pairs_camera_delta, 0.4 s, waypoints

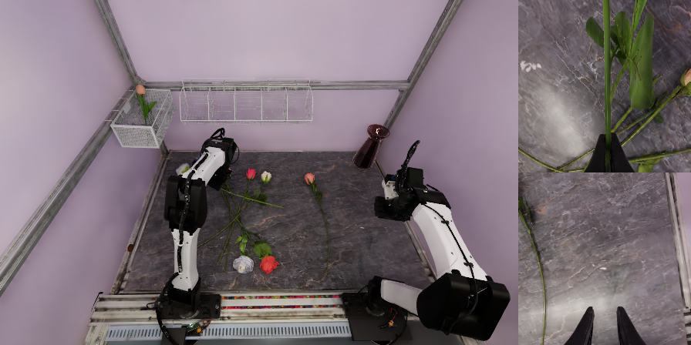R 436 140 801, 7 30 95, 99 13 -11, 24. L -186 57 947, -31 52 79, 44 -66 61, 4. Camera 866, 1 -66 -75

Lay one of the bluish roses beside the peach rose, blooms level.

R: position x=+0 y=+0 z=+0 rotation rx=-0.1 ry=+0.0 rz=+0.0 grip=+1 | L: position x=+140 y=+19 z=-15 rotation rx=+2.1 ry=+18.0 rz=+20.1 grip=-4
